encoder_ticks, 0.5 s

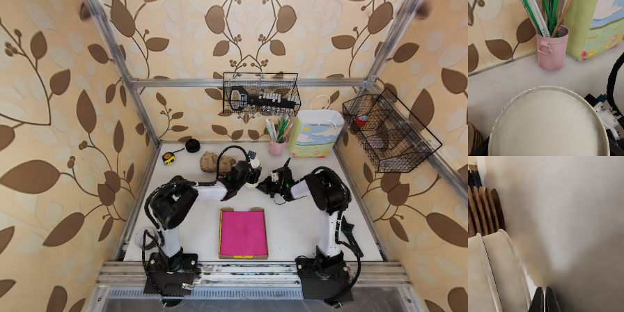R joints 20 118 48 29 -37 64, 379 -58 9, 36 78 -52, -24 -46 -86, 0. L joints -45 105 58 24 -14 -5, 401 -28 153, 81 -46 -37, -49 -87 0, 69. Camera -174 37 899, 65 3 -76, 4 -100 -1
2274,3392,2595,2383,1622,2781,0,1538,3238,2712,2324,1894,1994,69

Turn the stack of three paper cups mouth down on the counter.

2242,3313,2566,2264,1622,2715,0,1539,3289,2662,2414,1896,1994,67
